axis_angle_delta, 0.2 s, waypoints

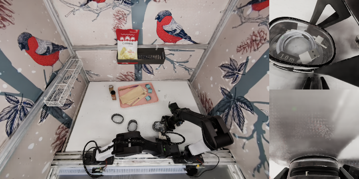R 211 -169 26, -5 49 -87, -99 -10 0, 68. L 152 -161 20, 79 -23 -56, -9 -96 27, 15. Camera -122 56 887, 65 0 -76, -1 -100 -1

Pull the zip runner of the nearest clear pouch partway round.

right position: -0.3 -0.1 0.0; rotation: -0.42 0.83 0.37 0.8; gripper: 6.2
left position: -0.8 1.6 0.5; rotation: 0.86 -0.51 0.02 5.8; gripper: 1.4
